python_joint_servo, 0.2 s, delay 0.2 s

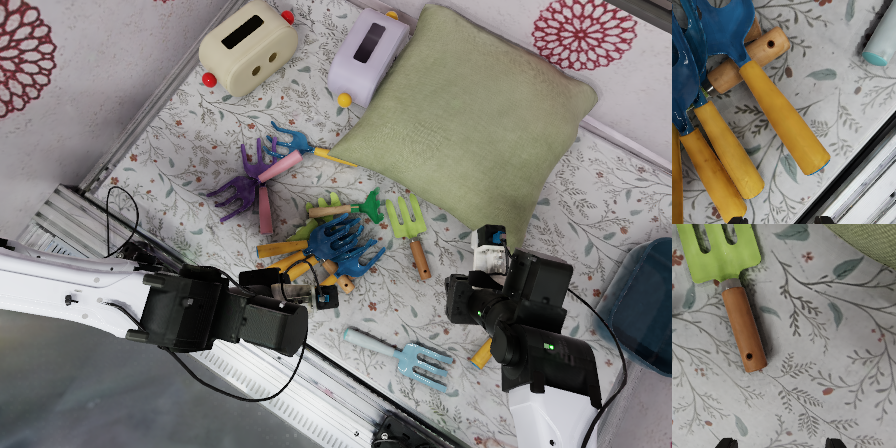R joints 18 84 61 -48 -9 -8, 294 -181 132, 27 24 -93, 49 -87 -8, 40. L joints -70 75 56 -54 -7 -17, 115 57 136, 24 -23 -94, -78 -63 -4, 30. Camera 159 -10 756, 17 11 -98, 53 -85 0
right.servo_j([0.313, 1.464, 1.065, -0.845, -0.153, -0.146])
right.gripper.move(0.040)
left.servo_j([-1.213, 1.311, 0.975, -0.943, -0.127, -0.304])
left.gripper.move(0.030)

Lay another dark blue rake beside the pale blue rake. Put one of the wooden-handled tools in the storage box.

right.servo_j([0.501, 1.768, 1.348, -0.952, -0.086, -0.302])
right.gripper.move(0.042)
left.servo_j([-1.100, 0.980, 0.709, -0.920, -0.225, -0.533])
left.gripper.move(0.027)
